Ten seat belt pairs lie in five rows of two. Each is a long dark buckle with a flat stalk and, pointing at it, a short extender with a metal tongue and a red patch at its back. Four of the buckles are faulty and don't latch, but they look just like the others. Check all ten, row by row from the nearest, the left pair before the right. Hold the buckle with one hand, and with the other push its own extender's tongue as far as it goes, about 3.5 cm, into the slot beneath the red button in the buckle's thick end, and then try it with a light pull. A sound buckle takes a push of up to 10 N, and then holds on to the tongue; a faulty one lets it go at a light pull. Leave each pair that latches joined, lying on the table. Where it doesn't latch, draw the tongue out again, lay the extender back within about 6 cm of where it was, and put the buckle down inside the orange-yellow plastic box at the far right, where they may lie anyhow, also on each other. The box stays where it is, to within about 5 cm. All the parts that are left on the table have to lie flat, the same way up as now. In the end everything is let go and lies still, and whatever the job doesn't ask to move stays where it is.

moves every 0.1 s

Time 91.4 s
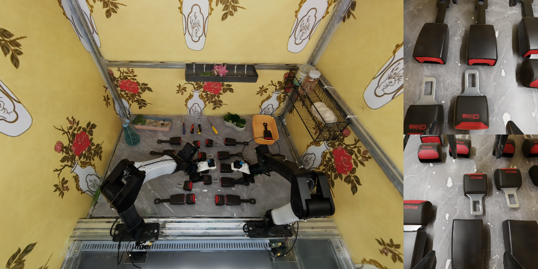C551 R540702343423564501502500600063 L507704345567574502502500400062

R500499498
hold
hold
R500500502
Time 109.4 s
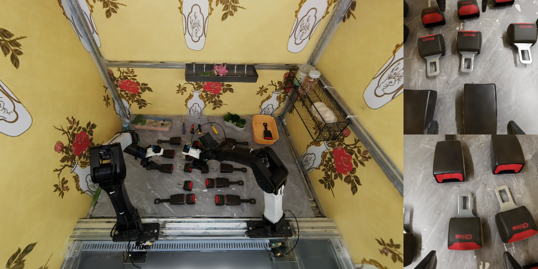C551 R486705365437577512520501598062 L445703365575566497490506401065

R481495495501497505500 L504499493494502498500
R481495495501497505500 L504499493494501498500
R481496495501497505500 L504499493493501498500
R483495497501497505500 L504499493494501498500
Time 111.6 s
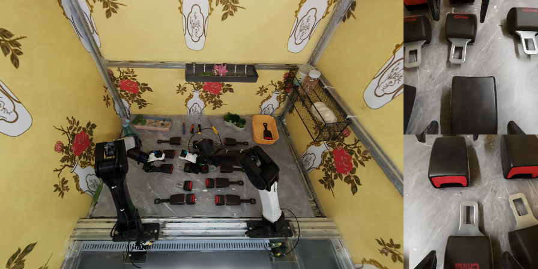C551 R480716365433573511517501599062 L445715363576564492490499401065

R504514495 L500512499
R504514495 L501512499
R505516495 L501514498
R505518494 L501515497
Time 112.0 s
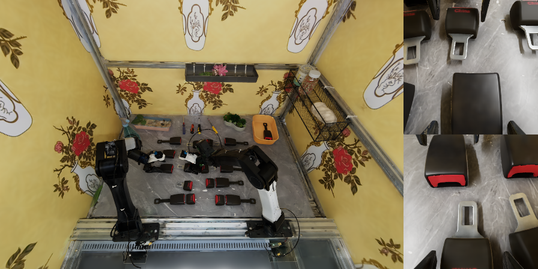C551 R480717365432573511517500599062 L445717363576564492490500401065

R506516494 L501512497
R506513494 L501510497
R505510494 L501507497
R505509494 L501506497
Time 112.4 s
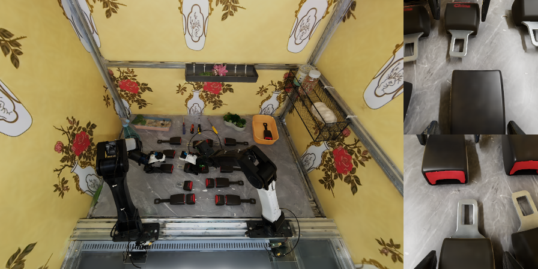C551 R480719365432573511517500599062 L445718364576564492490501401065

R506509494 L501506496
R506510493 L501506496
R505508494 L501505497
R503504497 L500503499
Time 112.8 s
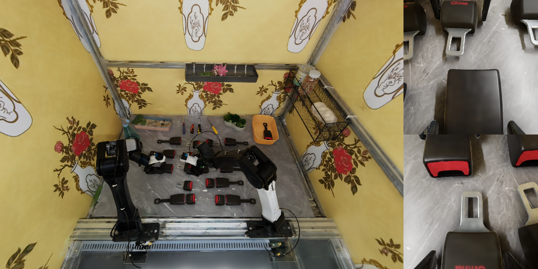C551 R481721364433574510517502599062 L446720363576564492490500401065

hold
hold
hold
hold
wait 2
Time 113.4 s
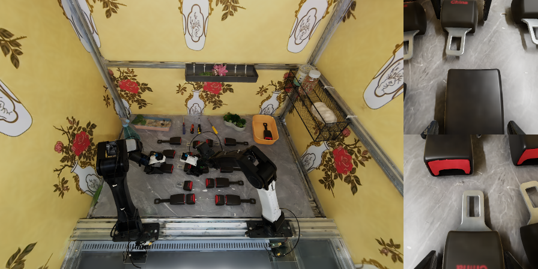C551 R481721364433574510517502599062 L446720363576564492489500401065

R500500500501499500468 L500500499500500500465
R500500500501499500468 L500500499500500500465
R500500500500499500479 L500500500500500500481
R500500500500499500479 L500500500500500500483
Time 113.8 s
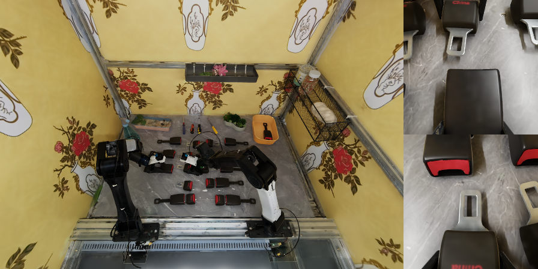C551 R481721364433574510517502599051 L446720363576564492490500401048

R500500500500499500479 L500500500500500500483
L500500500500500500483
R499496498 L500498500
R497492496 L499497500
R494492492500498500490 L499496501
R492491490500497500490 L500496501
R490491488500496500490 L500495501500501500490
R490490488500497500490 L500495501
R492490492 L499495501
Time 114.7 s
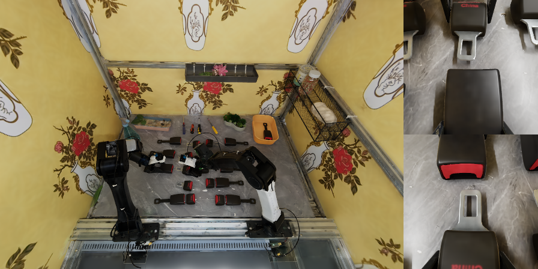C551 R479721361434574508514501599051 L446720363576564492489500401048

R494493494 L499496501
R496496497 L499496501
R496497498500499501490 L500497502
R497497498 L500497502
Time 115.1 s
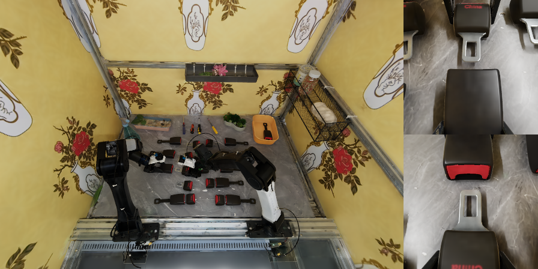C551 R478721360434574508513501599051 L445720363576565491489500401048

R497497499 L500498501
R497497499
R497497499
R497497499
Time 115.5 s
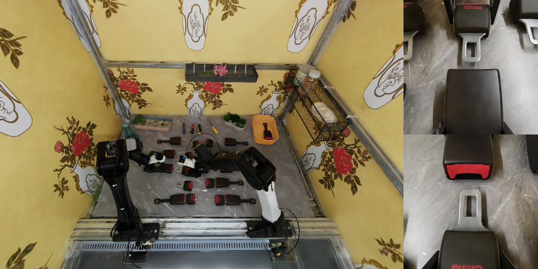C551 R478721360434574508513501599051 L445719363576564491488500401048

R497497499
R497497499
R497497499
R497497499
R497498499
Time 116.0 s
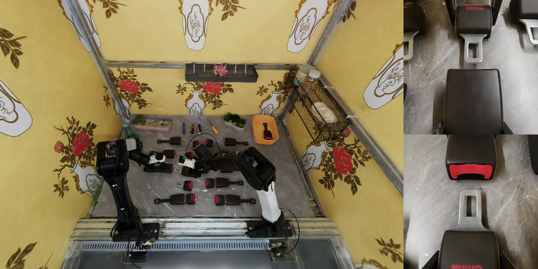C551 R478721359434574507512501599051 L445719363576564491488500401048

R498497500
R499498502
R499497502
R499497502
R499497502
R499498502
R499498502
R499498502 L502500500
R499498502 L503500499
R499498503 L504501499
R499498502 L506502499501501500490
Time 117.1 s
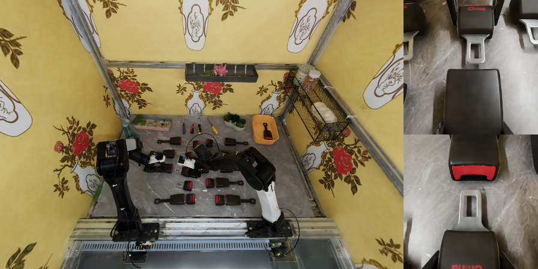C551 R478721359433574506512502599051 L445719363576564491488500401048

R499498502 L507502498
R499498502 L508502498
R499498502 L508502497
R499498502 L508501497
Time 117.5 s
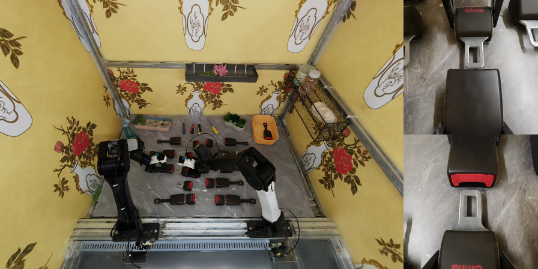C551 R478721359433574507512502599051 L447720363576565490487501401048

R498498502 L510499497
R498497502 L513499497500499499490
R493494502502499504490 L516497496500500497490
R489492502503498505490 L517496495500501496490
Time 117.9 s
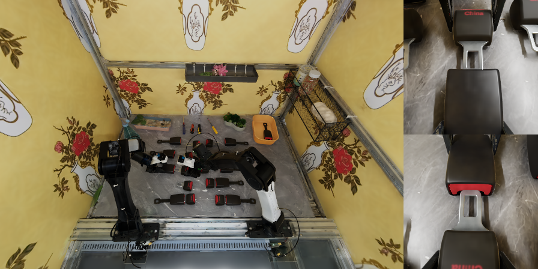C551 R477720360433574507512502599051 L449720362576564490487500401048

R487491501503498506490 L516495495500501496490
R484490501503498507490 L518495494499501496490
R481489501503498507490 L520494494499500495490
R479488502504498507490 L522494494500500495490
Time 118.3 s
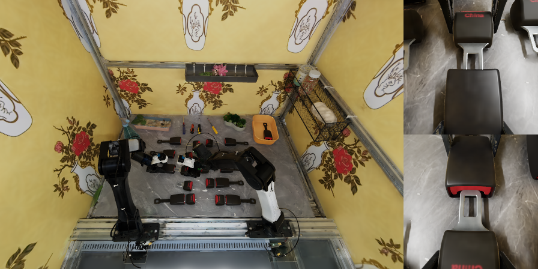C551 R477720360432573507513502599051 L449720363576564491488500401048

R477487501504497507490 L523493494500501495490
R476485501505497507490 L524492493499501495490
R476485501505497507490 L523492493499502495490
R479482501505497507490 L517492495500500495490
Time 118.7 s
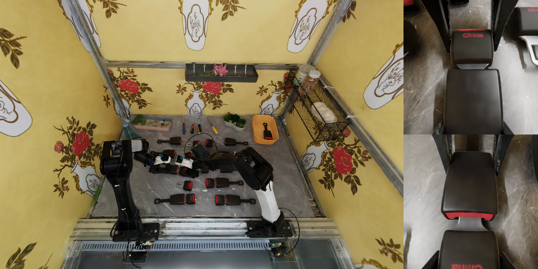C551 R475721359432573506512503599051 L453720361577563488486499401048

R481481504506497508490 L511491497500499495490
R482482503506497508490 L509492497500499496490
R482482503506497508490 L509492497500499496490
R482482504506497508490 L509492497500499496490
R482482504506497508490 L509492497500499496490
R482482504506497508490 L509492497500499496490
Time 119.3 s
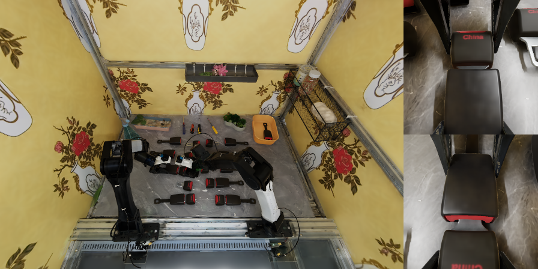C551 R474721359432573506512503599051 L453720361577562488486499401048

R483482504506497508490 L509492497500499496490
R483482504506497508490 L509492498500499496490
R483482504506497508490 L509492498499500496490
R483482504506497508490 L508492498499500495490
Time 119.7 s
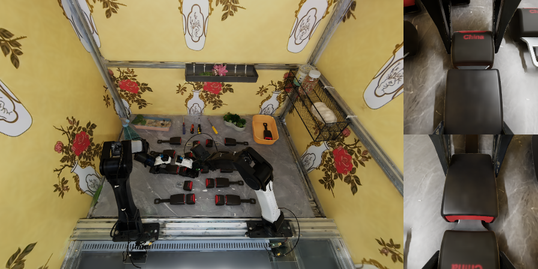C551 R474721359432573506512503599051 L453720361577563490487500401048

R483482504506497508490 L508492498499500495490
R483482504506497508490 L508492498499500495490
R483482504506497508490 L509492498499500495490
R483482504506497508490 L509492498499500495490
R500500500500500500490 L500500500500500500490
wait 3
R502501499 L498500501501500501490
R505502499500501499490 L495500502
R507502499 L493501503502500502490
R510503498499501498490 L490501504502499503490
R513505498499502497490 L487502505502499504490
R514505498499502497490 L486502505503499504490
R514505497499502497490 L488502504503500504490
R514505497499502497490 L488502504503500504490
R514505497499502497490 L488502504503500504490
R514505497499502497490 L489502504503500504490
R514505497498502497490 L488502504503500504490
R514505497498502496490 L489502504502500504490
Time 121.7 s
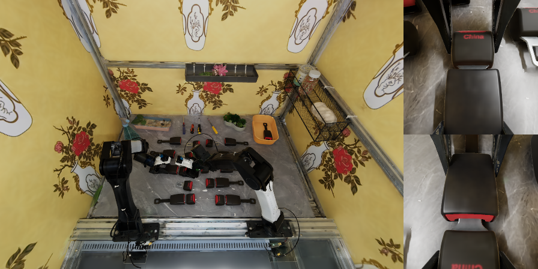C551 R474721359431573507512502599051 L453720361577563490487500401048

R513505497497502496490 L490502504502500504490
R512505496497501496490 L491502505502500504490
R509505498498501496490 L494502505502500503490
R506505499498501497490 L498501504502500503490
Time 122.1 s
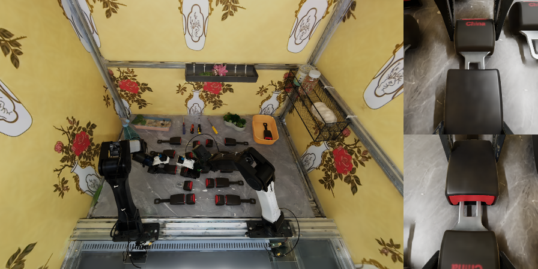C551 R477721358433574506513504599051 L451720361576564490487500401048

R504504499 L499502503
R503505499 L499501503
R503505500 L500502503
R503505500 L500502502
